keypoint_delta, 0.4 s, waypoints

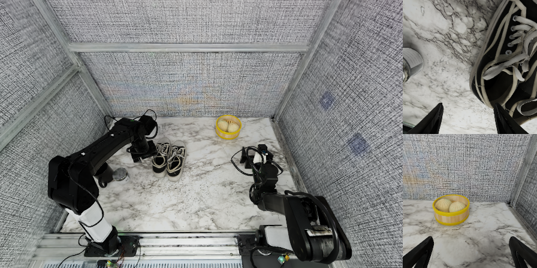R 251 632 426, 2 7 100, 100 -3 -2, 91. L -266 669 398, -8 99 7, 90 4 43, 60. Camera 800, 0 77 64, 100 0 0

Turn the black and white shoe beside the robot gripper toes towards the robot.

R500500500 L522494504483502499494497499
